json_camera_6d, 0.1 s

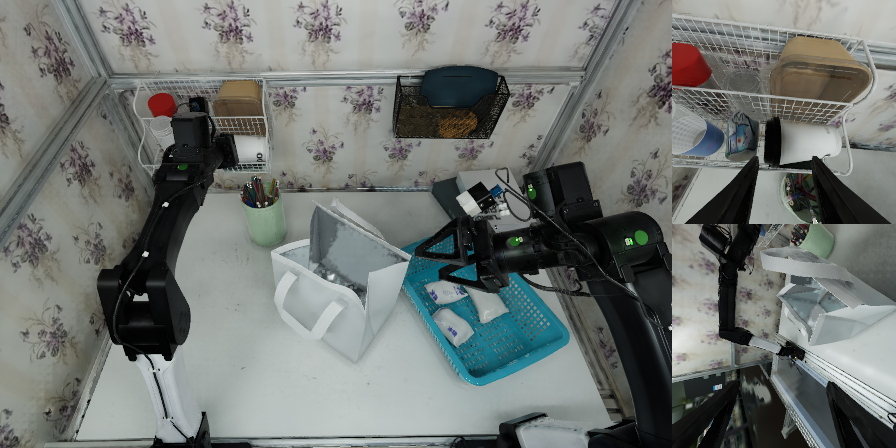R 152 59 590, -83 21 51, 55 43 72, 88. L -267 -183 907, 0 -43 90, 99 -11 -5, 51. Camera 886, 0 -65 -76
{"right": {"position": [0.152, 0.059, 0.590], "rotation": [0.071, -0.879, 0.471, 0.550, 0.429, 0.717], "gripper": 0.088}, "left": {"position": [-0.267, -0.183, 0.907], "rotation": [-0.120, -0.894, -0.431, 0.993, -0.110, -0.049], "gripper": 0.051}}

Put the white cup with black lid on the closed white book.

{"right": {"position": [0.132, 0.050, 0.570], "rotation": [-0.042, -0.924, 0.380, 0.456, 0.321, 0.830], "gripper": 0.088}, "left": {"position": [-0.267, -0.183, 0.907], "rotation": [-0.120, -0.894, -0.431, 0.993, -0.110, -0.049], "gripper": 0.050}}
